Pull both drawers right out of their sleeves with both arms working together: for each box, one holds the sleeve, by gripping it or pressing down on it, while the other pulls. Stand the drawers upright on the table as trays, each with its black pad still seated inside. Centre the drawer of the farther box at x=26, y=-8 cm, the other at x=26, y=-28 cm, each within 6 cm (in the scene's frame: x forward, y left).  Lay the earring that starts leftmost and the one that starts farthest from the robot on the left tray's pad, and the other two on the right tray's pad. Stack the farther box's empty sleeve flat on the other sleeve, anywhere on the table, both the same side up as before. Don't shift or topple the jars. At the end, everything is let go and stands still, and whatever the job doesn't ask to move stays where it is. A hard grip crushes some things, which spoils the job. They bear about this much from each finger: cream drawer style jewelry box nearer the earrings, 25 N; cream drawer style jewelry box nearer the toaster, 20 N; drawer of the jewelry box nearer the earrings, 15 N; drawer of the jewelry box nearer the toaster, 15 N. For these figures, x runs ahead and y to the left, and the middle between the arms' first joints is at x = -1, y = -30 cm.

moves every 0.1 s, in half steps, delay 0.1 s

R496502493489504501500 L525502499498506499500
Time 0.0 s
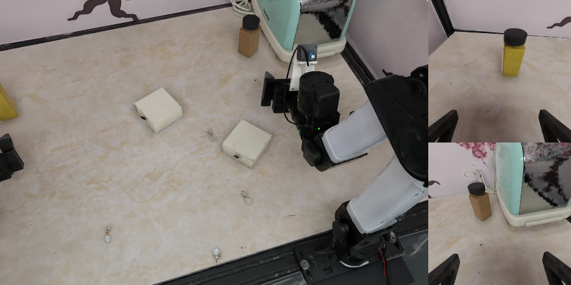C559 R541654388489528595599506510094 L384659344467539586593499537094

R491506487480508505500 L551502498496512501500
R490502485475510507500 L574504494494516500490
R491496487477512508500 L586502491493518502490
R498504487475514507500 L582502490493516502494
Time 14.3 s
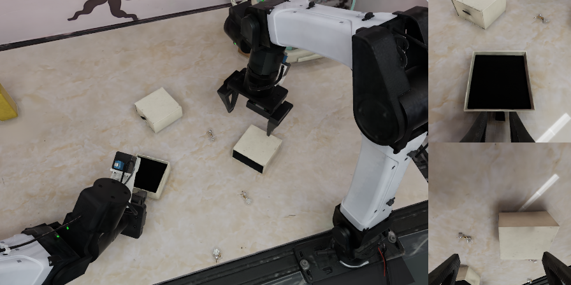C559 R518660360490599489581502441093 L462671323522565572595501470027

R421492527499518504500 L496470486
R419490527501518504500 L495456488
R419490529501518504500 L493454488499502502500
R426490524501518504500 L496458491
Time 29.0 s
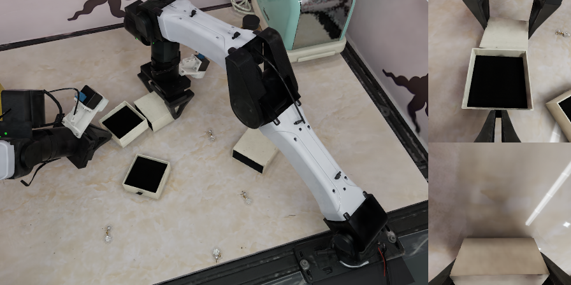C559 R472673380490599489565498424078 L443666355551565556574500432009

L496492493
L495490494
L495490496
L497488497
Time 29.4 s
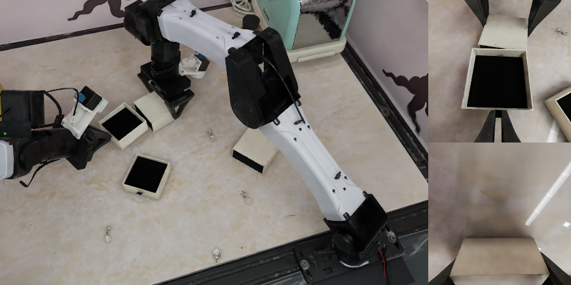C559 R472673380490599489565498424078 L443667354551566555574499433009

L501488498
L502492501
hold
hold
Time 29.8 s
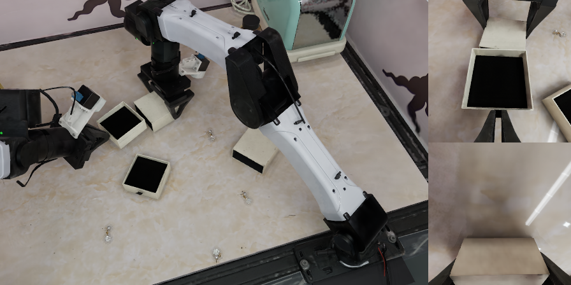C559 R472673380490599489565498424078 L443665353552565555573499432009

hold
hold
R504476499500498500500 L485500479499496502500
R507452498500494500500 L469502458499494502500
R517442492500492500500 L454504435499492502500
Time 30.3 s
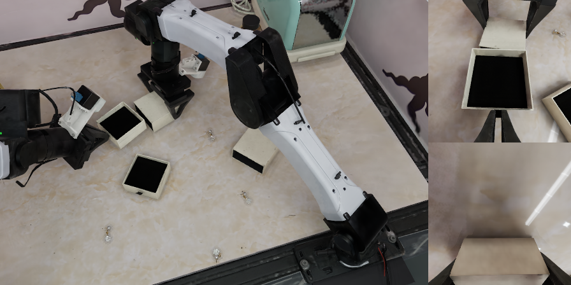C559 R472672380490599489565498424078 L442665352551565556573500432009

R527446485500490500500 L449506425498490499500
R535460479497492497500 L461508434498494499500
R538452484502492501500 L463508433498494499500
R536442492508494507500 L462510429498496499500
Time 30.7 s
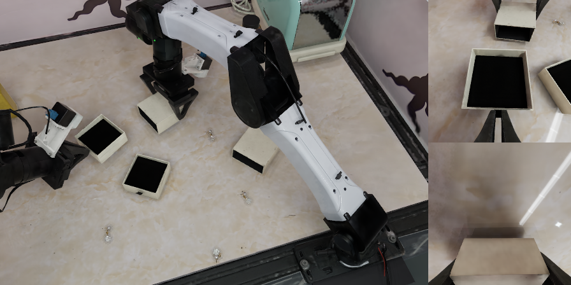C559 R475670377494599485568493427078 L433664342548565559578501437009

R530444496510494509500 L467512434
R529446500511494512500 L468512432496496499500
R530454503513492512500 L467512428496496499500
R532462499510494509500 L471514429494498498500
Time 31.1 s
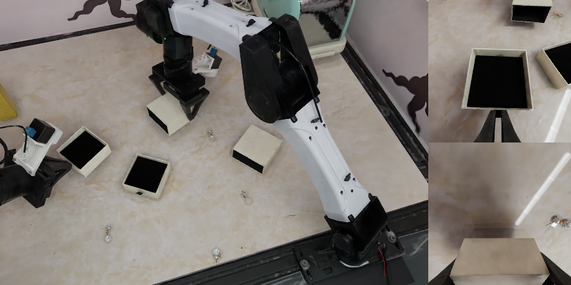C559 R482667374495599484569492428078 L426663333545564562580502441009

R534460497512492510500 L469514427494498498500
R538458497512492510500 L470516423492498498500
R537460494512492510500 L476520426492500498500
R546456492512490510500 L477520422493500496500
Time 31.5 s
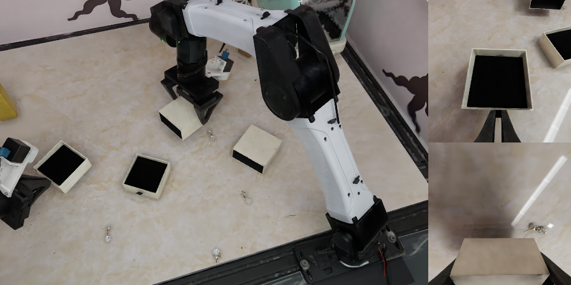C559 R489666370495598483571491430078 L418663324540564566584503445009

R555456489512488510500 L476520418492502493500
R544462492510490509500 L490520435492502493500
R548462491512490510500 L503528447492506493500
R554464486512488510500 L511538453493508494500
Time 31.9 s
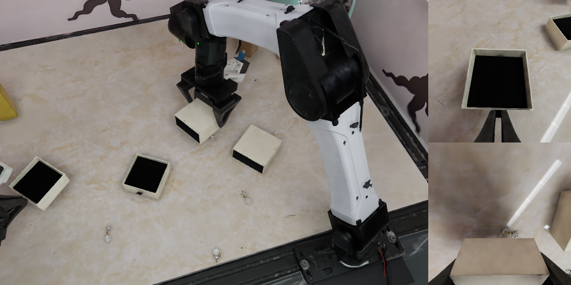C559 R497664367495598483574492433078 L411663315536565567586504449009

R548470487510490507500 L511534462494506492500
R553464488510490507500 L512540472494504492500
R558466488512488508500 L517544484496506493500
R554472485508488507500 L516542488496504493500
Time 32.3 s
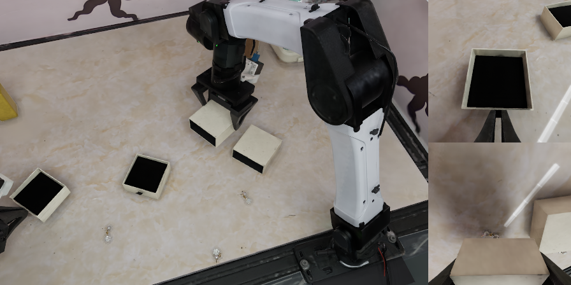C559 R506662363494598483576494436078 L411667311538565566585503448009

R559468482511488505500 L510528493497502495500
R564470481511486505500 L507512498
R560474480509488505500 L507508498
R566476480509486505500 L510510495497502495500
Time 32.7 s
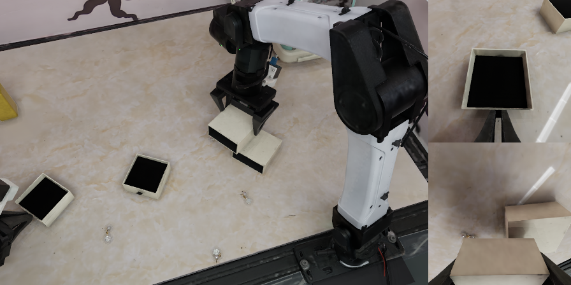C559 R516660359493598483579495439078 L411670311539565565585503447009

R571482479510484503500 L510510493496502493500
R556498481508486502500 L511510491496502493519
R533506493510490503500 L510508493497502495519
R511518505512492503500 L506504495499500498512
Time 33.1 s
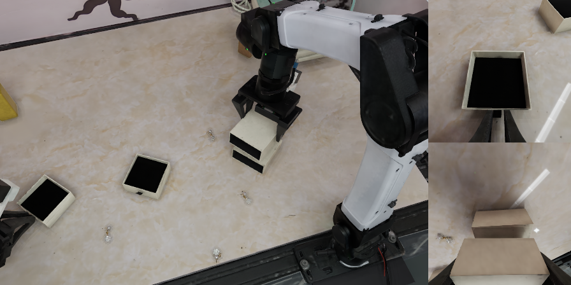C559 R526660354493598482582495442078 L412671310540565565585501447021

R504524509512494501500 L503502497
R503514511512496501500 L498484493491494502500
R502504513512498501500 L493470488482488503500
R503500511510498501500 L490452483471478508500
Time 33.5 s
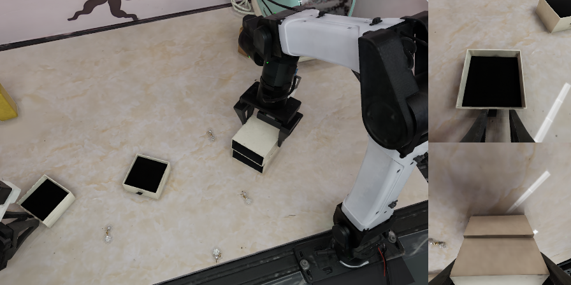C559 R526663354493598483583496444078 L413671309541565564585499447027

R503500511510498501500 L485442481462470510500
R503500511510498501517 L502464478456468508500
R503500511510498501517 L518490472453466505500
R504496509508498500511 L529510471453466505500
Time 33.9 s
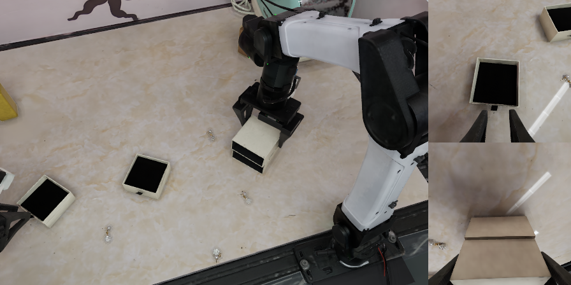C559 R526664354493598484583497444088 L413662309532574559588499453027

R502490507 L523510478458464507500
R503464503 L513502489466462511500
R502440501 L509498496471462513500
R500416494500498500500 L510494501475462514500
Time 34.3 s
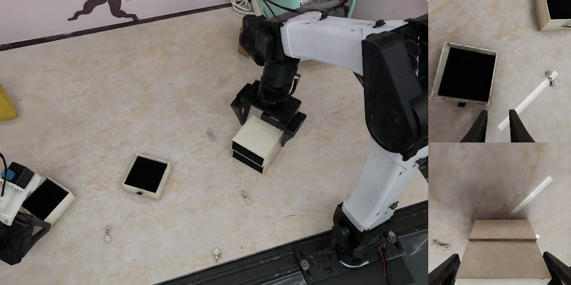C559 R526663355492599487584500445093 L422664304528585544591490460027

R500402485498494499500 L508492502477462514500
R503418474495492496500 L501490504482466513500
R500438448493478496500 L505492506481464515500
R496456428493464494500 L513492506479464515500
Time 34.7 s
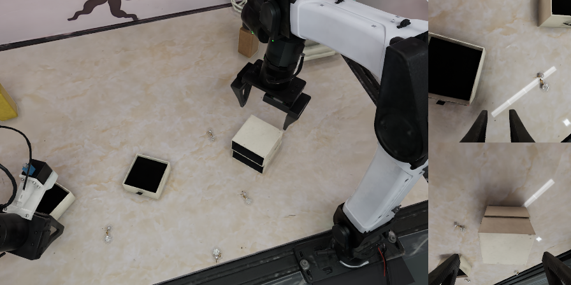C559 R526650357491599492585503447093 L428665303522591535595489470027

R490468414495452494500 L528492504477464516500
R488478411499448496500 L530490504474460517500
R492500412497448495500 L532490505474458519500
R493514417497448495500 L532490505474456519500
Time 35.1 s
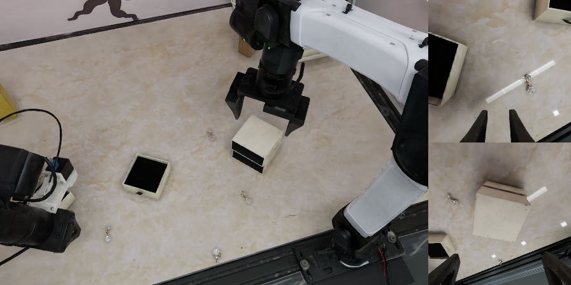C559 R523644346493599492595504468093 L436666302516596522597489480027

R491530422499448496500 L532492503475456520500
R487538430503448497500 L534492499475458520500
R486538446504448499488 L534492499475460520500
R484534462506448502488 L532492499475462520500
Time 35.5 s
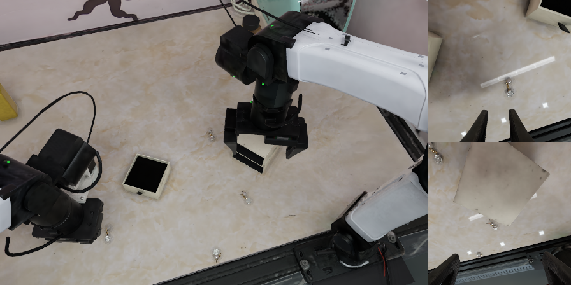C559 R522649332499599490600501495091 L445666301508599507600492495027

R484532475508448502480 L515492500485470516500
R486534475508446502486 L498492499494478513500
R486536475508446502480 L488490497499484510500
R486538477508446502486 L487490501501490511500
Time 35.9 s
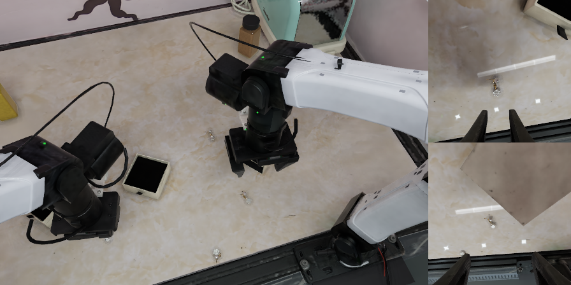C559 R521655327501600493598501522066 L450666301504600498600496506027

R487524486506462502493 L489490503502494509500
R487522488505464504486 L491490504504496509500
R489520488505468504487 L492492506504496507500
R490524485504466501493 L492494506504498507500
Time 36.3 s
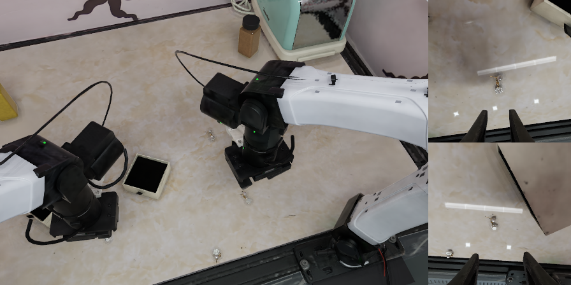C559 R520659324501600496591501542047 L449666301502600497600498509027

R491518487502474501500 L492496506
R490514491501478502487 L495498503
R493514490502480501487 L499498502
R493516488502480501492
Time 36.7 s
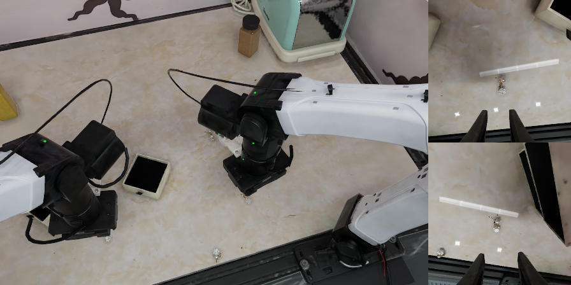C559 R519662323501600498585500553034 L448665301500600499599501510027

R494516486502478501500
R493516488502478501500
R495512490500484500500
R493506494499490502500
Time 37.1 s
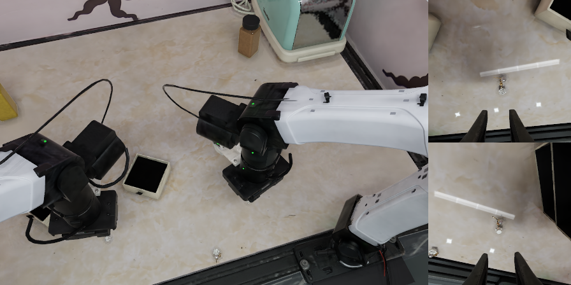C559 R519664321502600499579499561030 L448665301499600499599501510027

R495504496
R497504495
R497502495
R498502493
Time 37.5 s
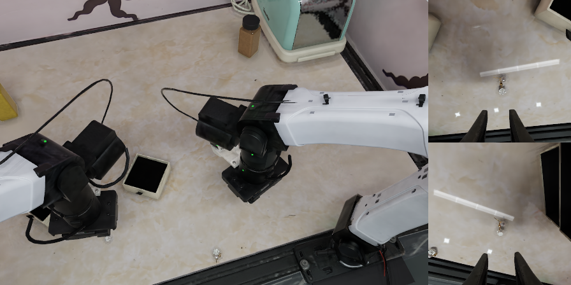C559 R518665321501600499578500563030 L448665301499600499599501510027

R498502493
R499502496
R499502496
hold
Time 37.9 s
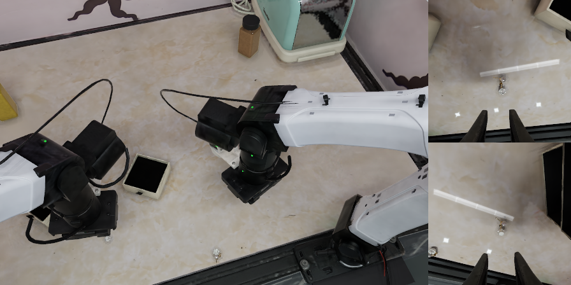C559 R518665321501600499577500564030 L448665301499600499599501510027

hold
R498518499498502499500 L504518501
R497534503498506499500 L510534503
R496550505499506498500 L510552503
R494558507500508500500 L505570497
R490550507501506502500 L499566496
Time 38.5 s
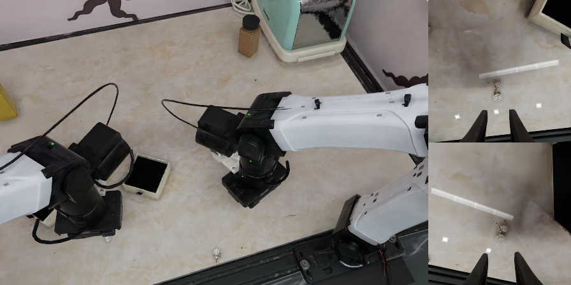C559 R519670320503600498577499564030 L450668302500600500600500509027

R489538509501506504500 L501554498
R487520511501506504500 L502534501
R490510507501506502500 L501522498
R494506505 L497516495
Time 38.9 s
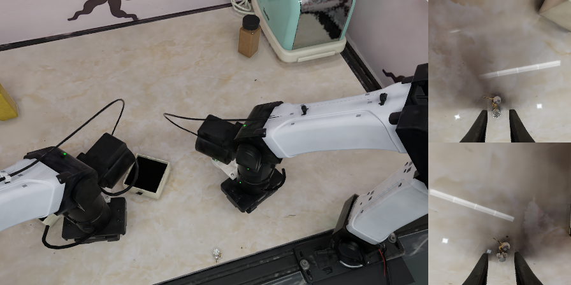C559 R518676321502600499577499563030 L450674303500600500600500509027

R498504501 L495516490
R499504502500504500495 L493516490496498501495
R501504502498504499495 L493516488496498501495
R502504501498504499490 L493514490496498501490
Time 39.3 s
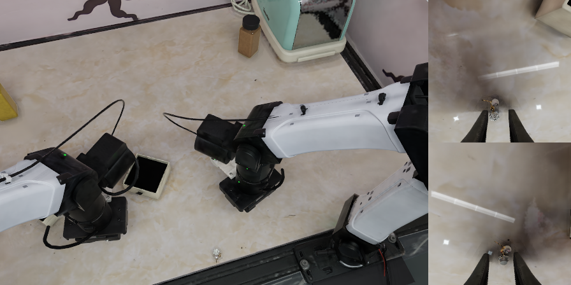C559 R517676321501600499578500563027 L450675303500600501600500509025

R502504501498502499490 L498508493496500501490
R502502501501502498490 L499504498498500499490
R502502501501502498491 L500502500500500500492
R502502499501500498493 L500500500500500500494
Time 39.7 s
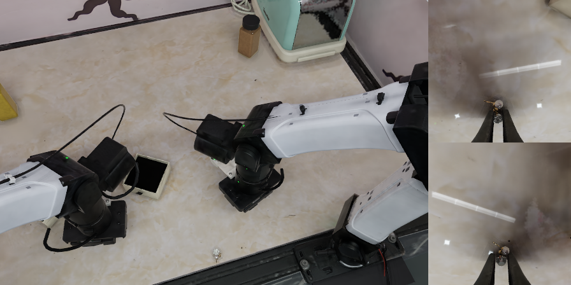C559 R517676321501600499579500562013 L450676302500600499600500509011

R502502499498500499495 L500500500500500500495
R502502499498500499495 L500500500500500500495
R502502499499500498495 L500500500500500500495
R502502499501500498495 L500500500500500500505
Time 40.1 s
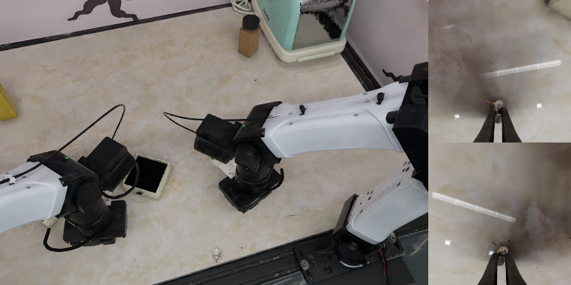C559 R517676321501600499579500562010 L450676302500600499600500509010

R504480499501500498505 L500476500
R502456499 L500454500
R502434499 L500432500
R498414501 L503414505
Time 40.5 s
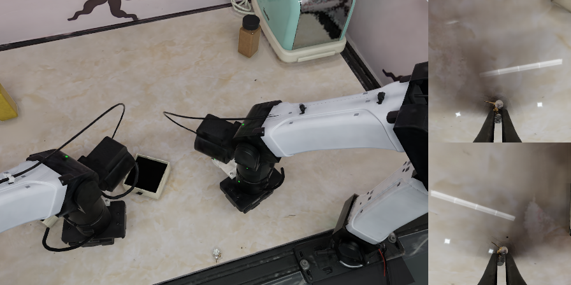C559 R518675321503600498579499561010 L449675301499600498600501509010

R498432501 L501432502
R502456499 L497458495
R507478496 L495480490
R505482497 L497484495
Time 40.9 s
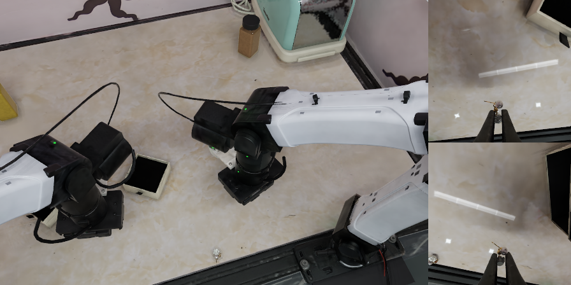C559 R517667321502600498579499561010 L450667302500600499600500509010

R498482501 L500484500
R495482503 L501484502
R494482505 L503484505
R495486503 L505488506
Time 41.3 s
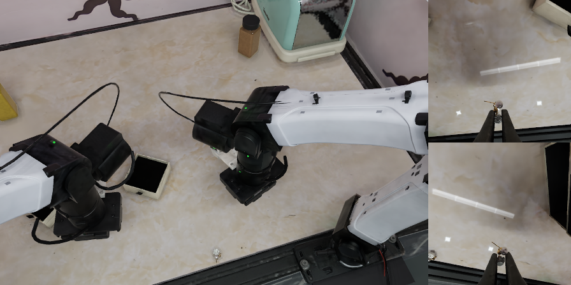C559 R518666321503600498579499561010 L449666301499600498600501509010

R498492501 L503492505
hold
hold
hold
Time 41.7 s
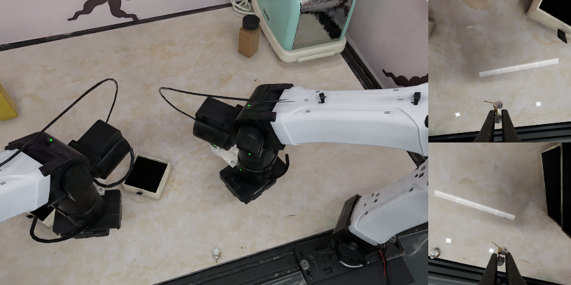C559 R518665321501600499579500561010 L450665302500600499600500509010

hold
R477500508500496500500
R456498514
R433498522500492500500
R423502521498490499500
R417502522500488500500 L476500512
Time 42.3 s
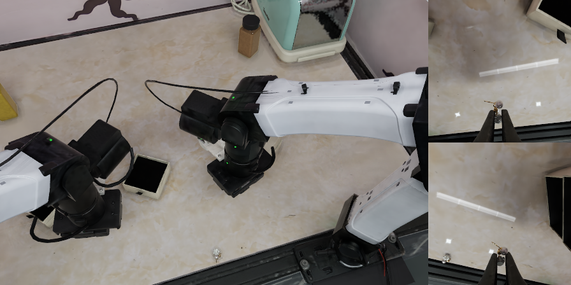C559 R510663324501600499578500562010 L450665302500600499600500509010

R415502521500488500500 L454498522500504500500
R420502518499488498500 L430498532
R426504518499488498500 L421496535500510500500
R449506510497488495500 L438496526500514500500
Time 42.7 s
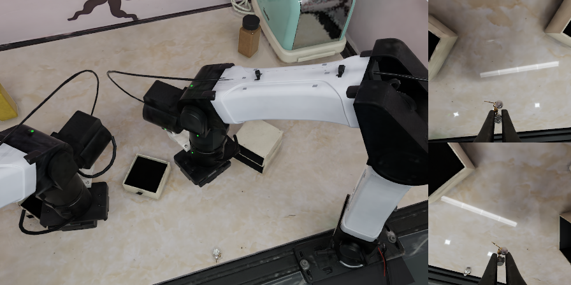C559 R496662329499600500576501565010 L442665305500600499599500512010

R454508508497488495500 L438496528500516500500
R452508509498488493500 L433498529500516500500
R454510508498488493500 L436500527498514499500
R454510509497488495500 L433502529496516501500
